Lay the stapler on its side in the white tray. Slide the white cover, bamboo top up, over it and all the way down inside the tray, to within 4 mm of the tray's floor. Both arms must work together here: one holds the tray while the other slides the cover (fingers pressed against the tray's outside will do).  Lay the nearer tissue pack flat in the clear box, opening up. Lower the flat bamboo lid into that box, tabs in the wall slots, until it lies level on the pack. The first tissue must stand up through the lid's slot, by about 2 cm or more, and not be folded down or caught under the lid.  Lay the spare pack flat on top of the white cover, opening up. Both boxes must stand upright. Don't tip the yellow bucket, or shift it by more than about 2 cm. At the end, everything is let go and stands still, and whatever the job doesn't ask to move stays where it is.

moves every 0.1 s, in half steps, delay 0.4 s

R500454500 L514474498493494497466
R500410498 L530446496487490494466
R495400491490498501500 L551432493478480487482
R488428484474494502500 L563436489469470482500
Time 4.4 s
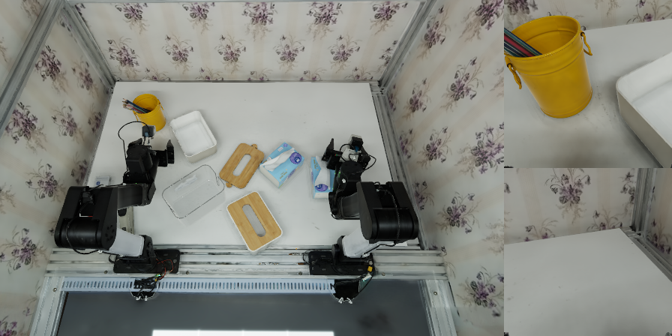C563 R574712382531517594595503468089 L417721394494530595599513502090

R481502468442490504500 L563474477453460480500
R474546457422488505500 L555504464443454482500
R466552444412484506500 L549512459439450484500
R460546433410482509500 L546514455437448485500
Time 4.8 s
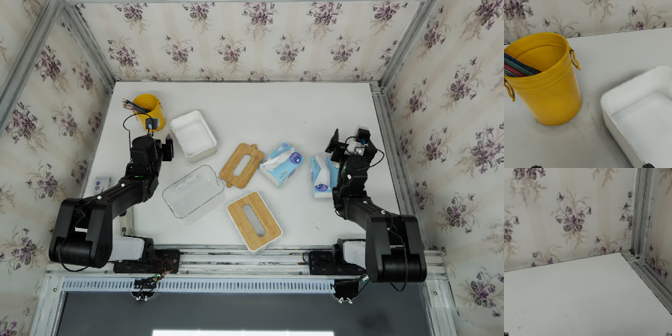C563 R574692381531509595595505469089 L427709395493534594600509504056

R456538419406480509500 L548506451437448485500
R455536407402480510500 L551498446439448486500
R453534398398480510500 L542498443444450488500
R454534391396480511500 L532502443448454491500
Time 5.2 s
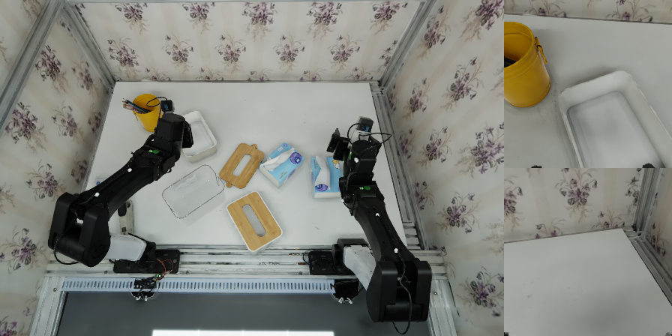C563 R571691375525540588597498474089 L443704394485557581598500518056

R458534391402482510500 L512508444457462496500
R462526392412482508500 L503510449464472499500
R468520406430486508500 L494510456474482502500
R477512420446488506500 L489508467482488503500
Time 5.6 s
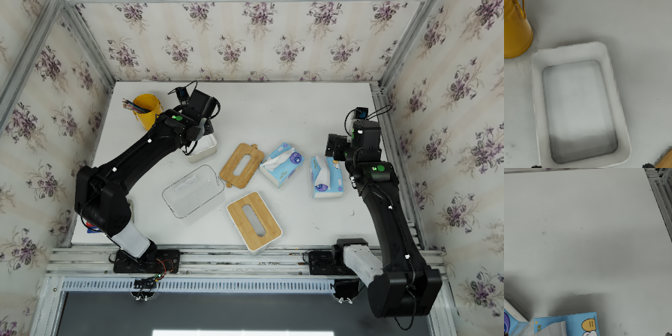C563 R565689366515573566599493486089 L457700391478576562593496537056

R484508442464492503500 L488506475488492504500
R488502459478494501500 L494504483492494503500
R490500473488494502500 L496500488494496503500
R494496483494496501500 L497500490
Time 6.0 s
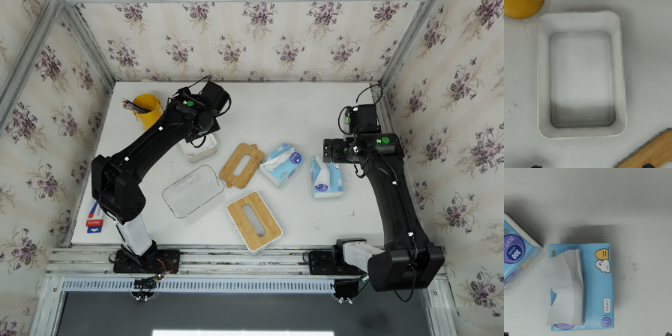C563 R561690355508592538600494494089 L458701387474583549588500547056

R494492489 L497500494
R495492491 L497502494
R495492493
R495494497
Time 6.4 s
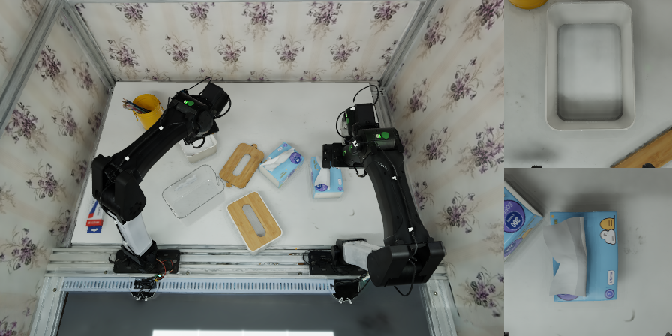C563 R560691351507595530600494495089 L457701385472584547587502548056

hold
hold
hold
hold
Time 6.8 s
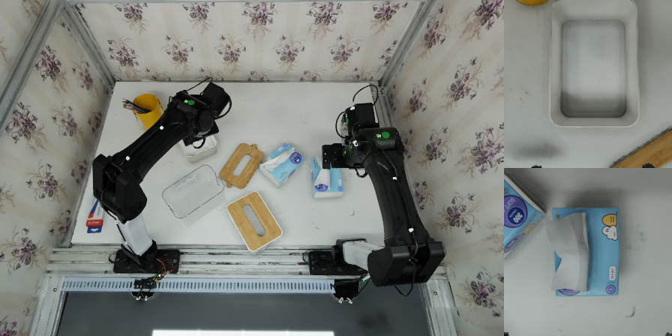C563 R559690350506595529600494496089 L457701384471584546587503549056

R490516512495500477500 L463504467498506498500
R479534521489502451500 L427508430495510497500
R476550530484508432500 L396508396493516497500
R491556534486518419500 L388490393499518492500
R505548536492524414500 L393488400501520490500
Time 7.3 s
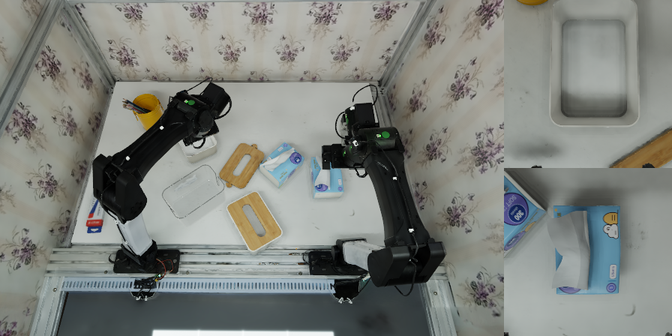C563 R558691350507595529600493498089 L457702384471584545587503549056

R509540535498522411500 L399502399497524492500
R520546527501520423500 L401512397493526495500
R529554518503518435500 L400516395491528495500
R552550509506514457500 L404518392490528497500
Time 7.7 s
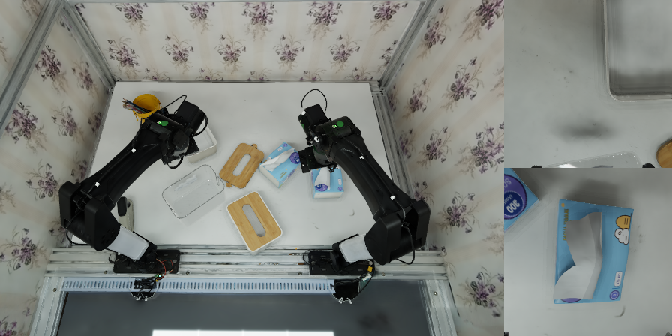C563 R549702354538591519592460507089 L438703365475587543589504545056

R569550500506510471500 L408520390488530498500
R582534496505506481500 L423522398486534498500
R589516503508506489500 L434524406486536498500
R584496508511502492500 L452524420488538498500
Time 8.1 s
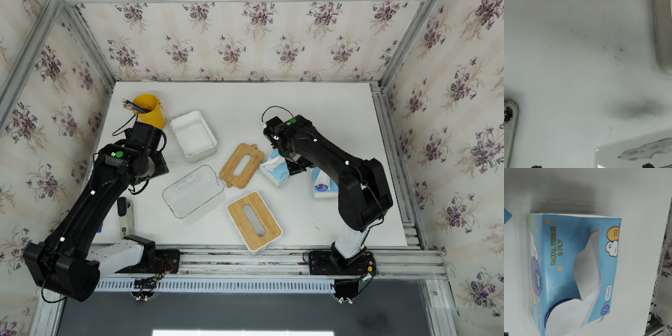C563 R549714358564576514576435505089 L419703348480588542591501541056

R574488508509498493500 L462522431490540497500
R557482504505496491500 L474520445493540497500
R549476501501498490500 L482518456495540497500
R542456498501498490500 L496514470499538496500
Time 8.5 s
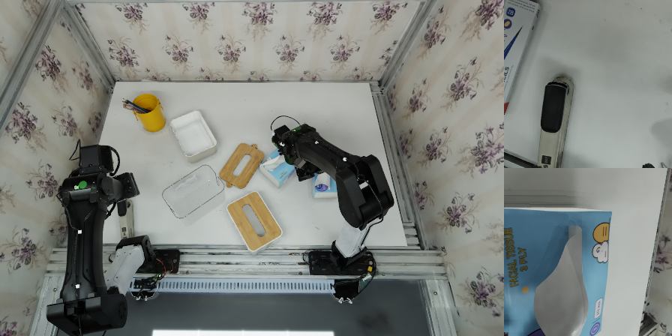C563 R560720357567573512573432501089 L403705332481590538592503540056

R538440495501500490500 L503512481501534496500
R522424495501500490500 L509510495504528497500
R509418493500500488500 L512508502504520497500
R499444480505498505500 L513506506506516497500
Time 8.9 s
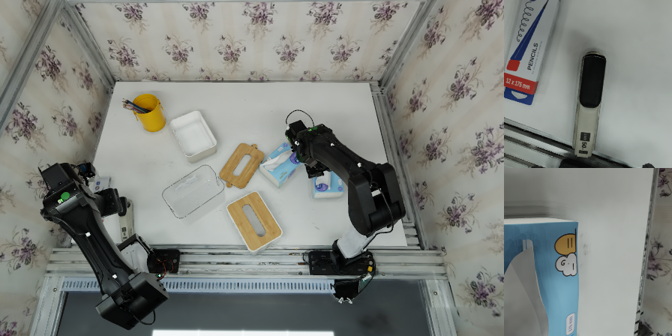C563 R565717359567573514574433501089 L396706323484593535594503534056

R493470467511496523500 L513506504504510497500
R490494459520494542500 L511506505504508497500
R486512462528490557500 L509506505504506497500
R484524470531488564500 L508506503504504497500
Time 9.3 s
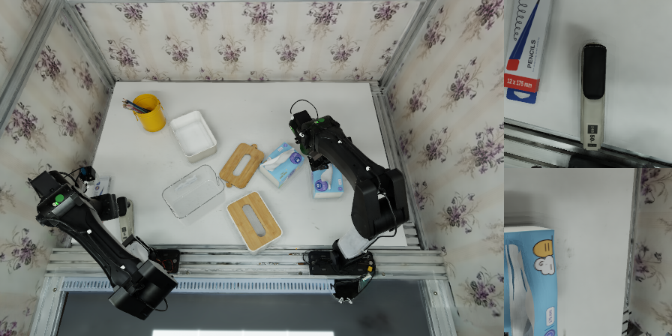C563 R565707361566573518575433500089 L396706322488593535597503525056

R479528481534486570500 L505504503
R471526492534484566500
R467522499531484560500
R468516504525486547500
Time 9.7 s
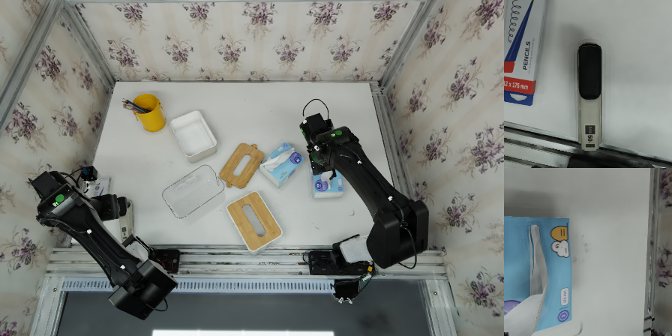C563 R563704353545584530589454495089 L397707322490593536597502523056

R473512508519488538500
R479508511513490522500
R489508510508494513500
R495506509505498505500
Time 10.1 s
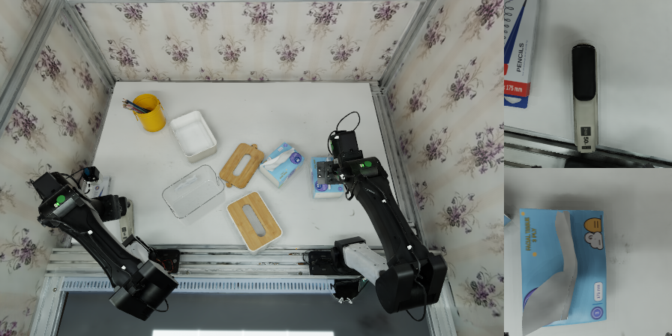C563 R561706349516588545599485494089 L398707322491593537598501522056

R501508506
R505508505
R505510505
R505508503
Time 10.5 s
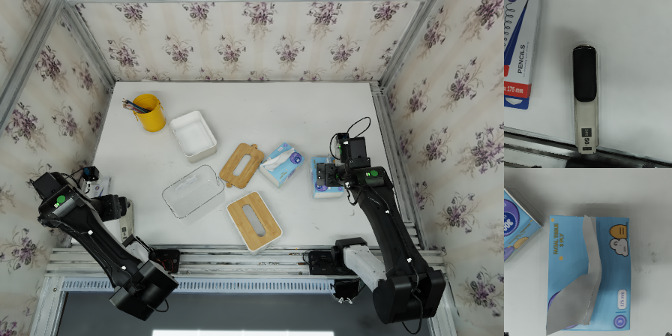C563 R558706349506587549600494498089 L397707322490592537598501522056

R505504503
hold
hold
hold
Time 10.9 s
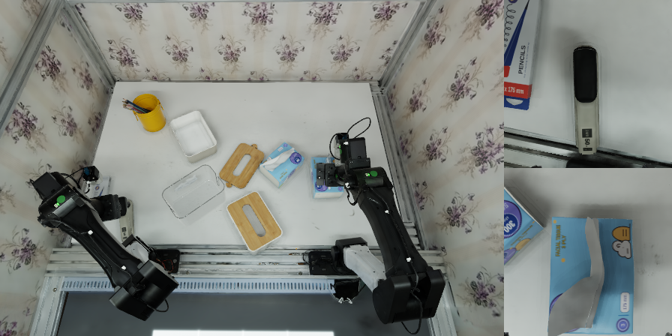C563 R558707350506587549600494498089 L397707322490592537598501522056

hold
hold
R491500507489504477500
R482498517475510455500
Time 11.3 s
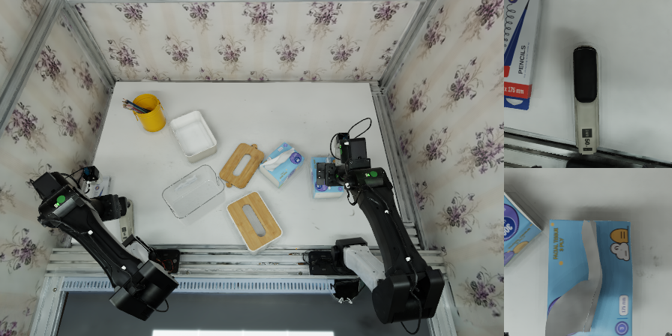C563 R558707350506586550600494497089 L397707322490592537598501522056

R475492526467514436500
R488492528465522426500
R505492518466528418500
R511480508470528415500
R517492506473526421500
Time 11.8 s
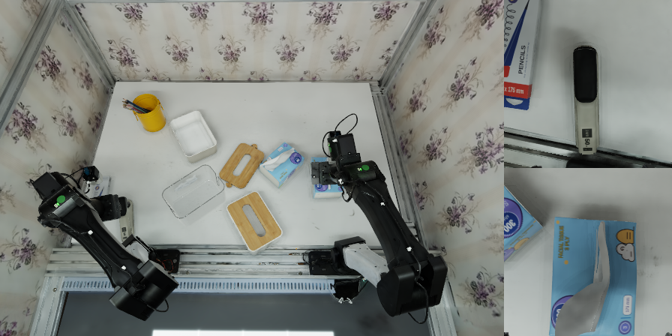C563 R553708353517589542598480502089 L397707322490592537598501522056

R524508497473522427500
R548528485483516448500
R560536483491510465500
R577520485497504478500
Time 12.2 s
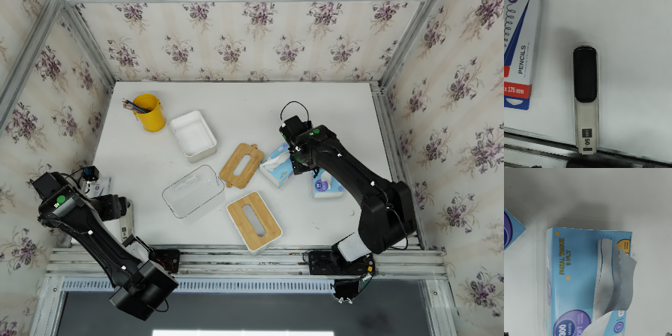C563 R548711360551583524585447501089 L397707322490592537598501522056

R584506494502502486500
R579488503505498489500
R567480505505494491500
R553474505501492490500
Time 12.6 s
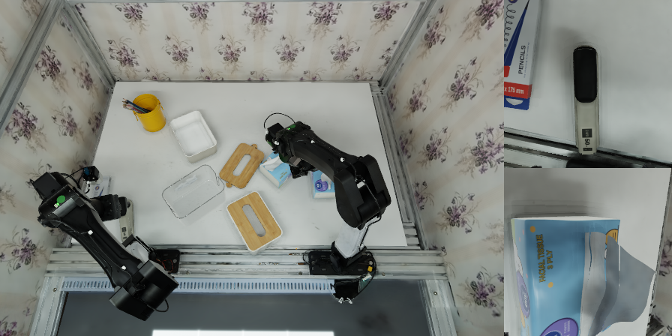C563 R554720357567573512574432502089 L397707322490592537598501522056

R545470502498494488500
R536452501496494488500
R534438497496494488500
R518422495497496490500
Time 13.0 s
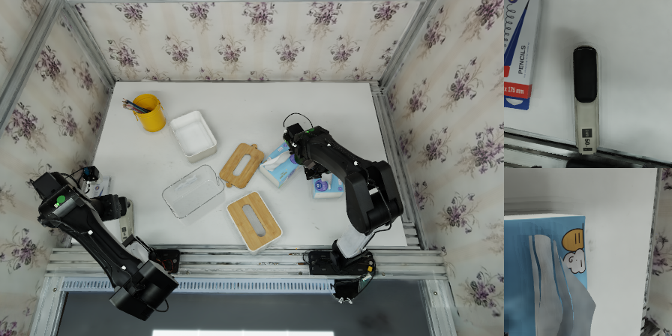C563 R565720358567573513574433498089 L397707322490592537598501522056

R505410495497496490500
R488428486503494504500
R478452473506492517500
R474480459516488538500
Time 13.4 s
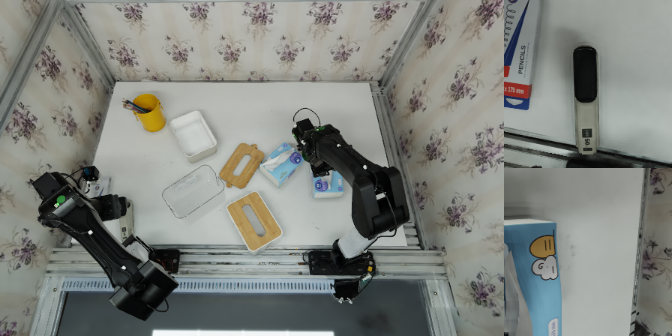C563 R569714359567573515574433498089 L397707322490592537598502522056

R472502458522484553500
R470518462527482565500
R466520476532482570500
R462518489532480566500
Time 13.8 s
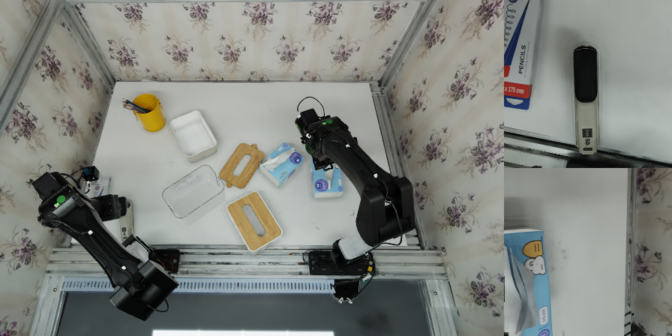C563 R566705359560577522580440494089 L397707322490592537598502522056

R457514496531478562500
R458508502525480549500
R462504505519482538500
R469498510511486523500
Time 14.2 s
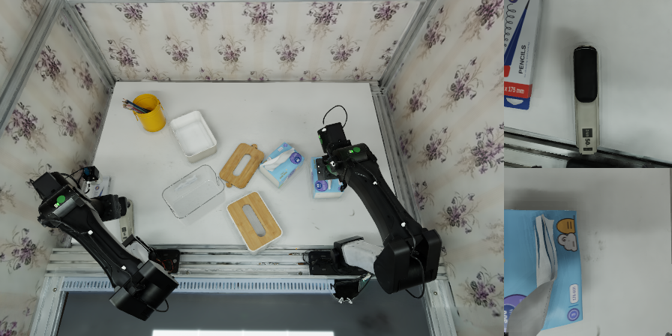C563 R564707350531587538595470491089 L397707322490592537598502522056

R479498509506490513500
R487498508503492506500
R493498505
R496500503
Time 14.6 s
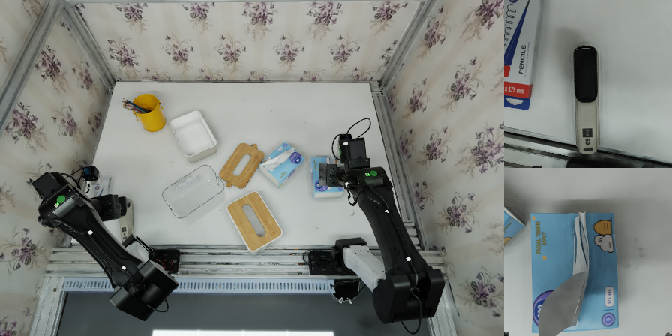C563 R560707349510587549600492494089 L397707322490592537598502522056

hold
hold
hold
hold
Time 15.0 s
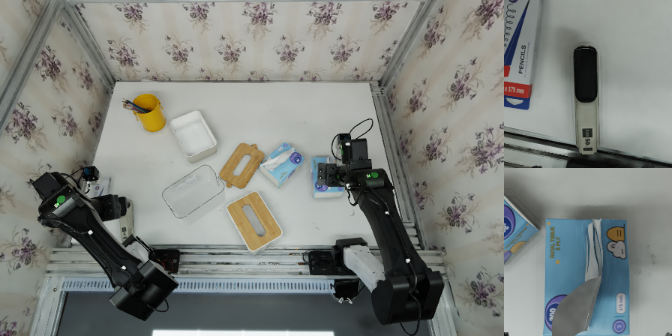C563 R559707350506586550600494497089 L397707322490592537598502522056

R500544500 L500548500
R500588500 L500594502500498500500
R500600498 L497618507
R499574508 L489606520505496503500
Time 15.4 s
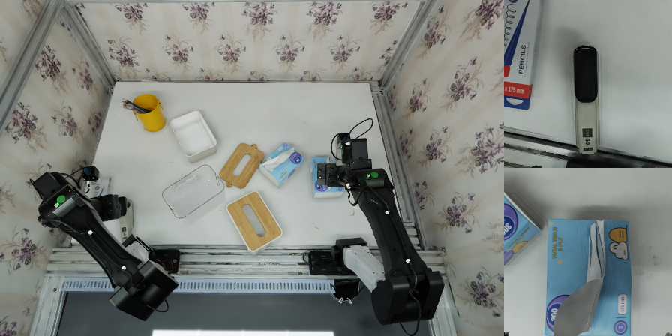C563 R559707350506586550600495497089 L397707322490592537598502522056

R499540522512500500500 L478574531509496509500
R497532525512502502500 L475554538512496510500
R499530518508500501500 L475536538512496510500
R500528514506500501500 L476532534509496507500
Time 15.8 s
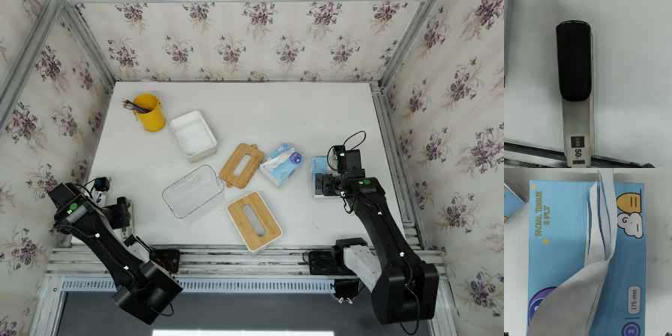C563 R559723347506589545600494498089 L400726320494594533597498523056

R500518512506502501500 L482524527507496505500
R499512508506502501500 L485518522505496503500
R499504508 L488506518505496503500
R499502506 L492502513505496503500
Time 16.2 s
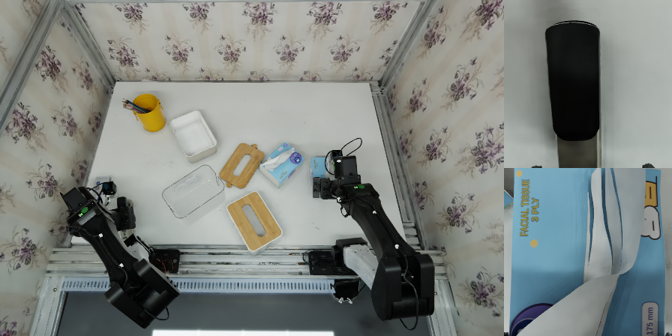C563 R559729348506588548600494498089 L398735323492593535597500522056

R499500504 L495500509
L497500505
L497500505
L497500505
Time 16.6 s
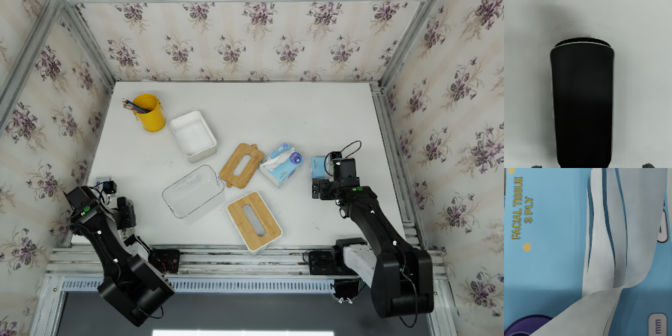C563 R559730349506586550600495497089 L396737326490593536597501524056

L499500504
hold
hold
hold
